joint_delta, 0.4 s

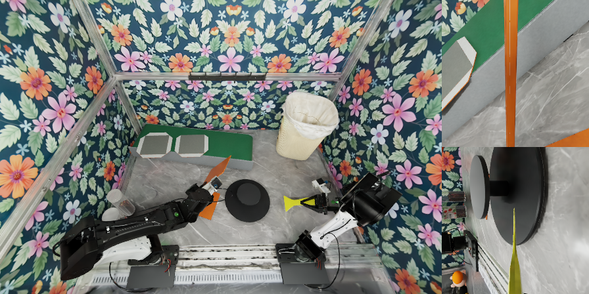R joints -53 106 54 -90 -46 -69, 177 -341 110, 24 87 -43, 1 -44 -90, 7. L joints -62 61 29 -2 -40 15, 241 94 173, 87 -24 -42, -46 -68 -57, 3. Camera -146 42 898, 64 -2 -77, -2 -100 1

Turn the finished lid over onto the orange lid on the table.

R501502499457499499493 L585296474246610989497
